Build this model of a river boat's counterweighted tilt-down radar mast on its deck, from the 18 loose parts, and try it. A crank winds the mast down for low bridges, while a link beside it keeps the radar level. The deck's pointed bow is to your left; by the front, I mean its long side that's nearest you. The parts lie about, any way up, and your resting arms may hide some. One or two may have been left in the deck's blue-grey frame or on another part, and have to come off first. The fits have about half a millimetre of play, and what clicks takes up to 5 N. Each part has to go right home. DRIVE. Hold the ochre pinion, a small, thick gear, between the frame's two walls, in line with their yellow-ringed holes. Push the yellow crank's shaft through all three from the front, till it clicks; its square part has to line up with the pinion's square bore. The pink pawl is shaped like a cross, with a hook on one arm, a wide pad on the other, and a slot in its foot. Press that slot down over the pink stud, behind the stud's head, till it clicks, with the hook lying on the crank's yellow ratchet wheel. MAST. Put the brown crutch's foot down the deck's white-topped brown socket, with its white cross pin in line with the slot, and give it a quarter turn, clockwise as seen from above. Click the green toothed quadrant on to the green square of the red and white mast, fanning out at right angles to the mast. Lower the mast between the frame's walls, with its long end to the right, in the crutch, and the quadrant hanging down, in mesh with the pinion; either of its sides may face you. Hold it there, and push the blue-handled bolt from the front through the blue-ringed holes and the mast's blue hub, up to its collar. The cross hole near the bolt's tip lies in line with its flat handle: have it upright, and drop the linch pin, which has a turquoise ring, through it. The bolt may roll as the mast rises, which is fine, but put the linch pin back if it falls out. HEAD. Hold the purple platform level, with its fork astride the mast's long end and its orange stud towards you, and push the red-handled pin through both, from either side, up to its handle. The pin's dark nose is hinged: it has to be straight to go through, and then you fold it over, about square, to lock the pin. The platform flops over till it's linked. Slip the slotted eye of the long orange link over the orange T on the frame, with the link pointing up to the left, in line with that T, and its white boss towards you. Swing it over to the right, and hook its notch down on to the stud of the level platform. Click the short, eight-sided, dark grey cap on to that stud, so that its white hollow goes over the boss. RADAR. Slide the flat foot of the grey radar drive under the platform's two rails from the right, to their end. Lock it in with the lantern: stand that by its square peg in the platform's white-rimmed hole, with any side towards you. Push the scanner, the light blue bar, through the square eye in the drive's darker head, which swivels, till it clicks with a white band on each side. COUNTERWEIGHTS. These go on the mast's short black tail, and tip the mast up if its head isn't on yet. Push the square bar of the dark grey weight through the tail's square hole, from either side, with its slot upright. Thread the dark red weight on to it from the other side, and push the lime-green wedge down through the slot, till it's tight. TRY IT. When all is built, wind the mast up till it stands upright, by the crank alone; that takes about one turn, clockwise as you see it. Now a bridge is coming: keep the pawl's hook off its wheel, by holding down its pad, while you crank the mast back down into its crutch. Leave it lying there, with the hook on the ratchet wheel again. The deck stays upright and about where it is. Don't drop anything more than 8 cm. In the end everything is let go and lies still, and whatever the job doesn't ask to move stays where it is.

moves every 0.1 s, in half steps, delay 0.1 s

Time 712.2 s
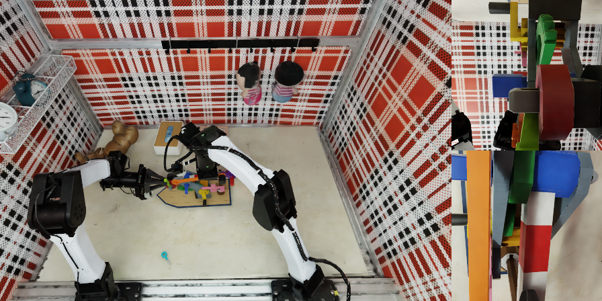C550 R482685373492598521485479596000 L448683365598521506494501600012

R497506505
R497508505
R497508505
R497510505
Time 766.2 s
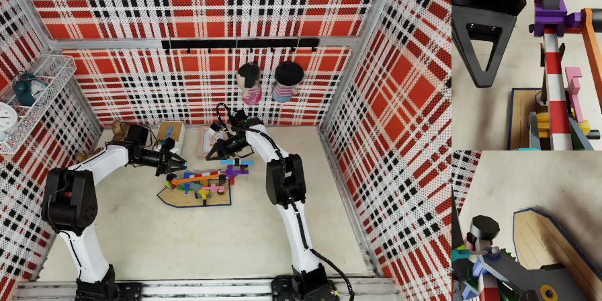C550 R481687393417554485540577550000 L464679379591540506505501400019

hold
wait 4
L502498499497502497490
L502500499
L502500499
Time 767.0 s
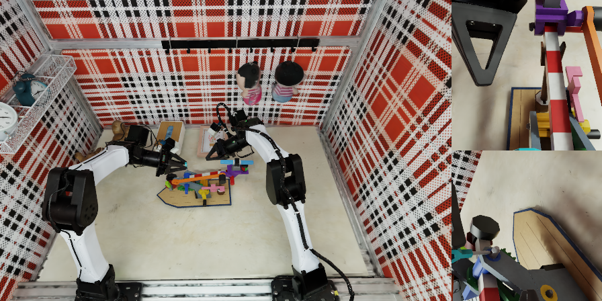C550 R481687393417554485540577550000 L464680379591540505505500400019

L502498499
L502498499
L500500500
hold
L500502500
L500504500
L500506500
L500508500
L502508499
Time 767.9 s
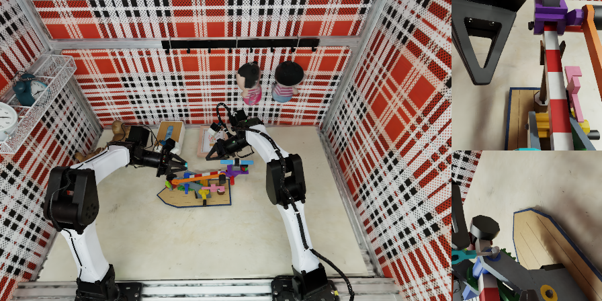C550 R481687393417554485540577550000 L464681379592539504505499400019

L500510497
L500510497
L499512498
L500512497
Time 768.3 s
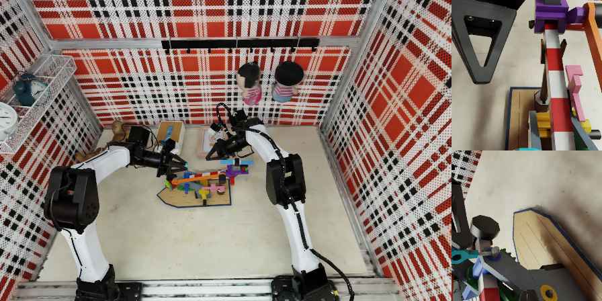C550 R481687393417554485540577550000 L464681380592539504505500400019

L500514497
L500514497
L499514498
L499514498
